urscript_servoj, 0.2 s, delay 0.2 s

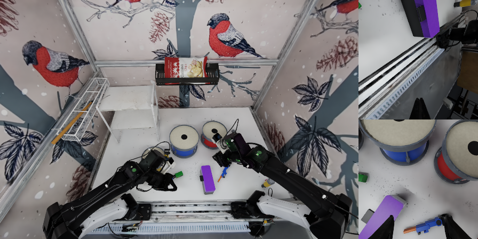R joints 37 59 52 -47 4 -1, 228 -149 184, 48 30 -82, 59 -81 5, 62. L joints -46 51 39 -47 39 -38, 71 82 164, -18 -71 -69, -23 -65 73, 0. Camera -124 59 879, 65 -1 -76, -1 -100 0
servoj([0.6459, 1.0350, 0.8989, -0.8117, 0.0612, -0.0255]) # right
rq_move(88) # right
servoj([-0.7989, 0.8984, 0.6743, -0.8187, 0.6731, -0.6662]) # left
rq_move(255) # left

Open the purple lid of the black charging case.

servoj([0.3489, 1.0329, 0.9234, -0.9836, -0.2401, -0.4624]) # right
rq_move(85) # right
servoj([-1.0782, 0.9339, 0.3773, -0.0910, 0.4312, -1.2072]) # left
